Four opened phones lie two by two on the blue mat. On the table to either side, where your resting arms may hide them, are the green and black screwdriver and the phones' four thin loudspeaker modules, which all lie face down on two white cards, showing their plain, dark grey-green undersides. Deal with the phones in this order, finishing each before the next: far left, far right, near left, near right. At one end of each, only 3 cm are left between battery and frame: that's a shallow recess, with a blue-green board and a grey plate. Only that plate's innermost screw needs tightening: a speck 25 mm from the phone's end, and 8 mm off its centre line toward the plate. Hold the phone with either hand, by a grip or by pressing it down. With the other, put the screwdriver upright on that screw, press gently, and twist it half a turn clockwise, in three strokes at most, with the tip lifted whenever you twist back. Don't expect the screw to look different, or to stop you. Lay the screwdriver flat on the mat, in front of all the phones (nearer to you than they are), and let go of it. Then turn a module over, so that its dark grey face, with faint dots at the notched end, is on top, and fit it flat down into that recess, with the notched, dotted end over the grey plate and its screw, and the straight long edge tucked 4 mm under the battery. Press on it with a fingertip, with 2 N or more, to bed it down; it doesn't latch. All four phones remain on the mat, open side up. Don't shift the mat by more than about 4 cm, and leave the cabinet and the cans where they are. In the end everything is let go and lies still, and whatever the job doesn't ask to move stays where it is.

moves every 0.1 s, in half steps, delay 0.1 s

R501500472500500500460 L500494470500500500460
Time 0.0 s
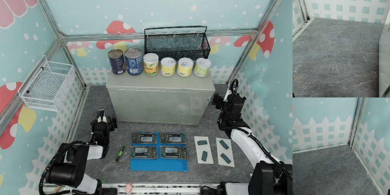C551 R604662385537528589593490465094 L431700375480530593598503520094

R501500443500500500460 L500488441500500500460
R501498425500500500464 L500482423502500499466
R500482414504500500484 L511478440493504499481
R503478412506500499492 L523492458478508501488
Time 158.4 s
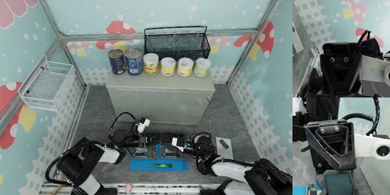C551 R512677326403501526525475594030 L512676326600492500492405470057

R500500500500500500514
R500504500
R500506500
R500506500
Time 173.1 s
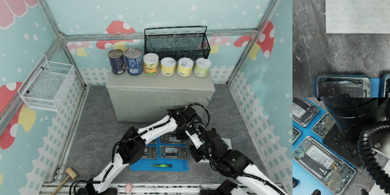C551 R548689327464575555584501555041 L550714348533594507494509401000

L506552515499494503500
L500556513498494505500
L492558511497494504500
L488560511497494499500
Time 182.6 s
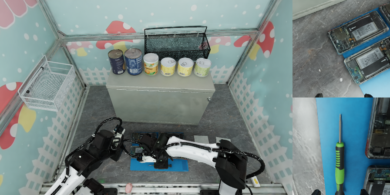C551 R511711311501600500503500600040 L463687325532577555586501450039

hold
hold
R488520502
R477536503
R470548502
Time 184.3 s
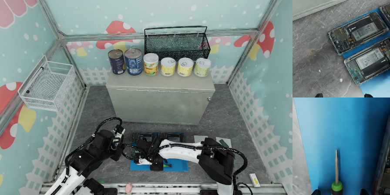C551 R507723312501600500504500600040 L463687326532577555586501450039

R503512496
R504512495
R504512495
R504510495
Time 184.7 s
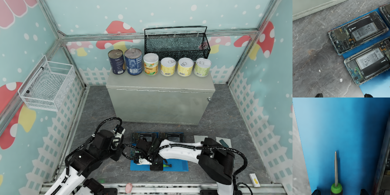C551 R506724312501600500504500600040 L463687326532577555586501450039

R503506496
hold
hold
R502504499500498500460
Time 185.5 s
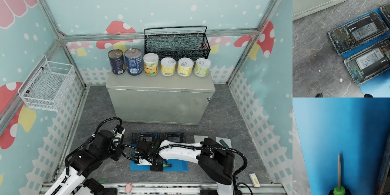C551 R506725312501600500504500600010 L463687326532577555586501450039

R504502498499500498491
R504472500 L505500497500498496500
R505442502 L509500495502494490500
R502426504 L511500494501492488500
R497412511497512504491 L512504493501490484500
R492408515496524509491 L512510493498486483500
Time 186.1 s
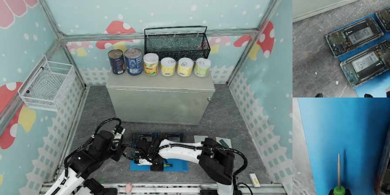C551 R507722311503600499504501600010 L464685325535574557587497451039

R495418521492536511491 L512512493497484481500
R497432524488544511491 L514510493496482480500
R498444526486550512491 L513508495498480479500
R493448526486552512491 L512508496498480479500
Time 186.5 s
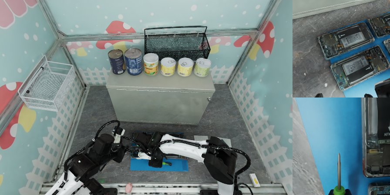C551 R506715314499600494520506598010 L467685323540571558589487456039

R491452525486552512491 L511508499498478479500
R487452527486552512491 L511506499498478479500
R487458527484552513491 L512510498498478479500
R487460527484554513491 L511508499499478478500
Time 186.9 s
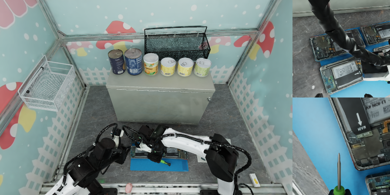C551 R505711317493599488543514589010 L470684322544566561589476462039

R489464526483554511491 L509506500499478478500
R487464527483554511491 L508504503499478478500
R484464529484552513491 L510504502500478479500
R484464529484552513491 L510506502500478479500
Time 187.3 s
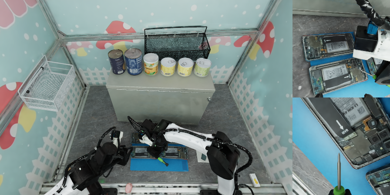C551 R504709321485598484564522574010 L473684321547561564588465469039

R482466530484554513491 L510506502499476478500
R481464533485554515491 L506504503499474478500
R480464535485554515491 L506504503499474478500
R478462539486554516491 L506504503501476477500
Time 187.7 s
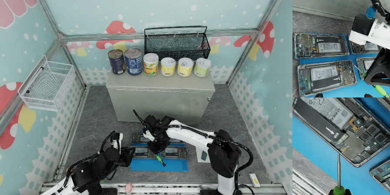C551 R504707323478595480580529553010 L476684319549556567586455476039

R476460540487554518491 L505504504501476477500
R474458541489554517491 L505504504502476478500
R474456541489552517491 L506502503500474479500
R474454541490552519491 L506504503500474479500
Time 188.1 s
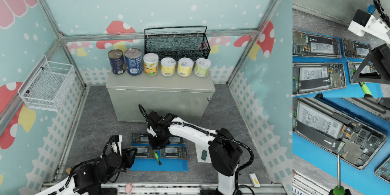C551 R503706327470593479589535527010 L479684318550551570581445482039

R475452543490554519491 L505508504500474479500
R476450544491554518491 L503512505500474479500
R479450543491554518491 L503510505500474479500
R481448542492554520491 L505508504500474479500
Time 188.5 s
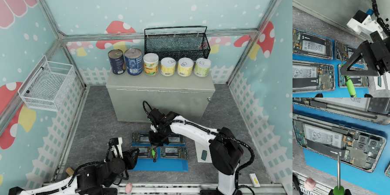C551 R501705331462590480592539501010 L482683317550545574575435489039

R481446542492554520491 L505508504501474481500
R483444541492554520491 L505508504501474481500
R485446535498540517491 L497508506502478487500
R486448534498538517491 L495508507502480487500
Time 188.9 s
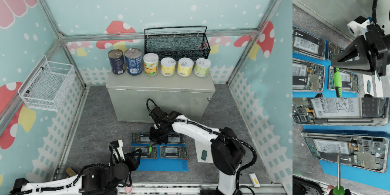C551 R499703334455588485588541475010 L485683316549541577568427495039

R488448533498536517491 L494510506502482490500
R488450533500534518491 L496512505502484490500
R489448535500534518491 L496514502501484493500
R489446535500536518491 L496514502503482492500
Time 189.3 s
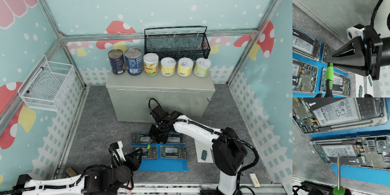C551 R498702336451586488582540459010 L486682316548537580562421499039

R488444538500536518491 L498514501503482492500
R490448532504528516491 L493514504502484495500
R493450529507518514491 L488514507502488499500
R494454523509510513491 L485514506504490503500
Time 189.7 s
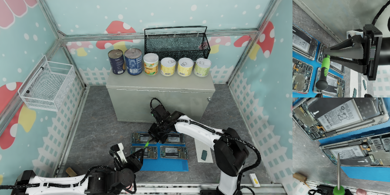C551 R498701339448585492574540446010 L488682315546534582557418503039

R496454522511506512491 L485516506503494505500
R498454522513504511491 L486518503502494508500
R497454520513502511491 L486518503502496508500
R498460517512502510491 L488514504502496508500
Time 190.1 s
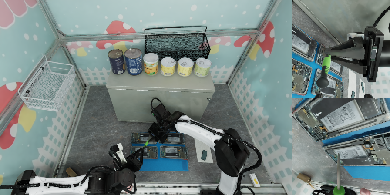C551 R497700339446584494571542444010 L487682316545533583555417504039

R496474514508500507491 L492512502502498508500
R496490509 L494506501
R497498504 L496506500
R497498504 L497506499
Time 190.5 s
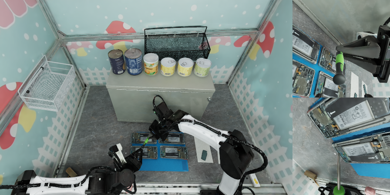C551 R497696341443582497569546445010 L486683316543533584556417504039

L499504498
hold
hold
hold
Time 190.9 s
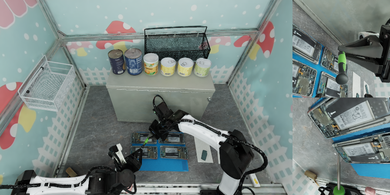C551 R497696341443582497569546445010 L486684316542534584558418504039

hold
hold
hold
R499504498
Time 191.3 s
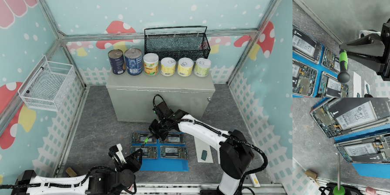C551 R497695342443582498569547446010 L486684316542534584558419503039

R499504498
R499504498 L514508527502498499500
R499504498 L525516552
R500504500 L529514550
R500504500 L539506545502508490500
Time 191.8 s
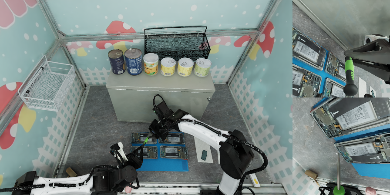C551 R497695342443582498569547446010 L486687321537536586562422506039

R498502496 L546496535503512485500
R496500493 L543498538501510486500
R493500488 L535492527502510487500
R496502493 L534490521502510487500
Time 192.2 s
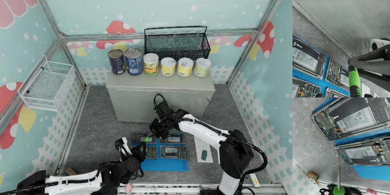C551 R498695343443582499569547445010 L490691328537536586563422506039

R500502496 L528486519502508487500
L526488520502506487500
R503504501 L525486518502506487500
R503502501 L524484519502506487500
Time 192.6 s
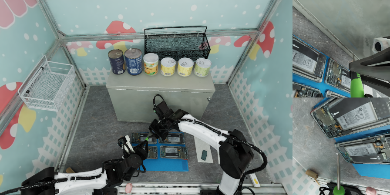C551 R497695342442582498569547445010 L492693331538537585563422505039

L524484519502506487500
L524484519502506487500
L522482516503504489500
L517480511503504489500
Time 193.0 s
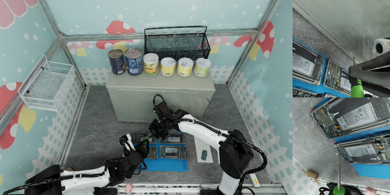C551 R497695342442582498569547445010 L493694333539536585562422505039

L515478508503504489500
L515476508502504490500
L515476508502504490500
L514476506503504489500
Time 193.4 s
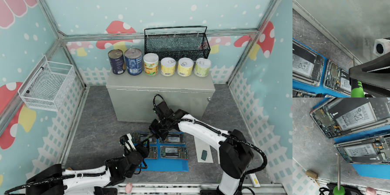C551 R497695342443582498569547445010 L494694333539536584562422505039

L514478504502504490500
L511482503503502492500
L508486503502500495500
L504490503
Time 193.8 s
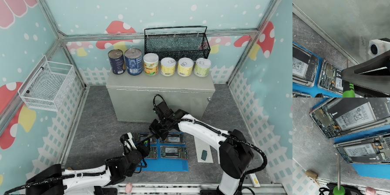C551 R497695342443582497569547445010 L495692334542535584560420503039

hold
hold
hold
hold
L500502500500500500460
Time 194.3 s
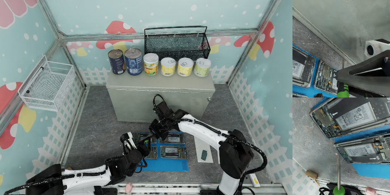C551 R497695342443582498569547445010 L496691334542534584559419503039

L500502500500500500460
L500502500500500500484
L500500500499500498488
L500500500499500498489
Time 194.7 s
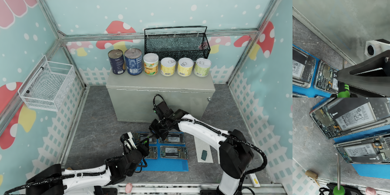C551 R497695342443582498569547445010 L495691334542534584559419503012

L500500500499500498488
R500502500500500500527
R500500500500500500527
R500500500500500500520
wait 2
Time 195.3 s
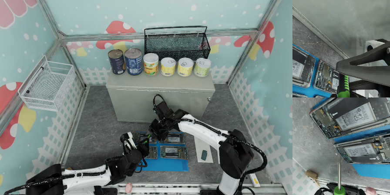C551 R497695342443582498569547445035 L496691334542534584559419503012

hold
R518476500
R535452502
R550430501
R542446494514492501464 L492500497487496505490
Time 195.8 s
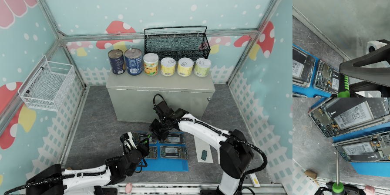C551 R499694342444583497570545444035 L496691334542534584558419503012

R526472482526486502464 L484502495472492508490
R514504475534480500485 L478500493461488512490
R508530476537478496500 L469510489451486515490
R501532486542476498500 L462530484446486522490
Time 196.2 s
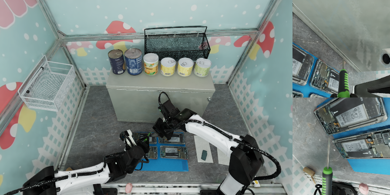C551 R503690340444583502572550453000 L496687335539541582557419514012

R500524496548478502500 L457542478441488525490
R497516499552478504500 L454544472442488526490
R494512501553478506500 L455544470440488527490
R493512504553478506500 L455544467439488526490
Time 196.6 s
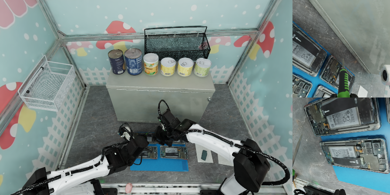C551 R504697335446584510578554470000 L492686336531561573558427536012

R493514504553478506500 L453540466439488526490
R493512504553478506500 L452536464439488526490
R490510503553478506500 L453532462439488526490
R488506504554478508500 L452530460438488524490
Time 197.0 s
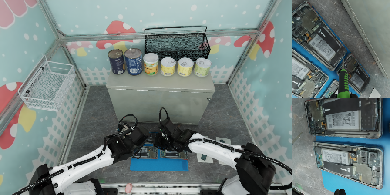C551 R504703333445581519581557491000 L489687336522579557559443557012

R488506504554478508500 L453528457438488524490
R491506505554480508500 L451526454438488524490
R489504506555480509500 L451524451437490522490
R489502506555480509500 L451522449435490523490
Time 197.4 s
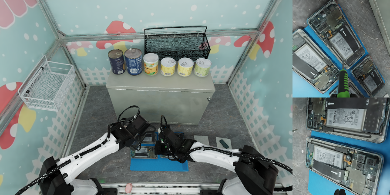C551 R503709330443577528582557512000 L485688336514592537557462573012

R488500507553478510500 L451522449435488523490
R485502510545484512500 L455526449440490523490
R486508512535490511500 L455530449443492521490
R489518513523494510500 L459538452457496518490
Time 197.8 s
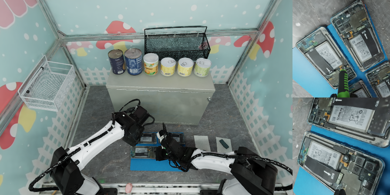C551 R503713328439570536579554530000 L482690335507599516553483583012

R492524511517498507500 L466540457469498514490
R496520509513498507500 L472538460477502512490
R496514509511500508500 L472540465480502513490
R497508506511500508500 L475540470483502511490
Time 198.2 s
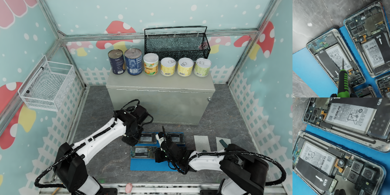C551 R502718329437568538578553534000 L480694334504600507552492585012

R498508505508500507500 L476538472483504511490
R502510504507500505500 L477538474485504510490
R502512504506500503500 L477536474485504510490
R504514503506500503500 L477536474485502510490
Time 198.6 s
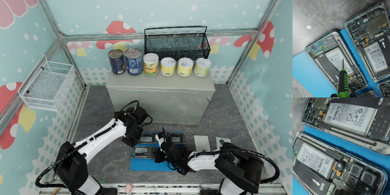C551 R501720329436567539577553535000 L480697335505600507552491585012

R504510503506500503500 L478530471483502511490
R505504502506500503500 L480526470483502511490
R507506501 L479522468484504513490
R509506500 L478520467484504513490
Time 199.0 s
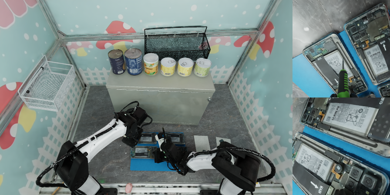C551 R501721330436566539577554535000 L480699335505600507551491585012

R509506500 L476520467484504513490
R508506498 L475520466484502513490
R507506501 L477516469486502512490
R507506501 L482510474487502509490
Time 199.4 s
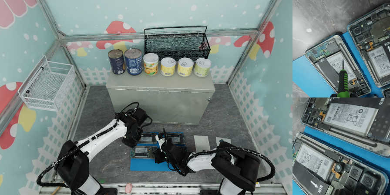C551 R501721330435564540576554536000 L479700334503600505552494585012

R506506499 L489504483492500506490
R504504500 L493502490
R504506500 L497500495
R504506500
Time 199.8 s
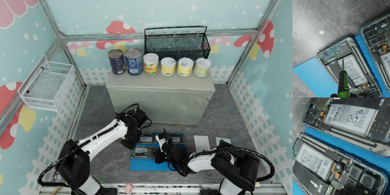C551 R501721330434564541575554537000 L477701332500600500553500585012

R504506500
R504504500
R504504498
R504504498
R504504498
R504504500
R504504500
R504504498
R504504498
R504504498
R504504498
R504504498
R504504498
R504504500
R504504498 L502502499
R504504498 L504504498
R504504498 L503506501
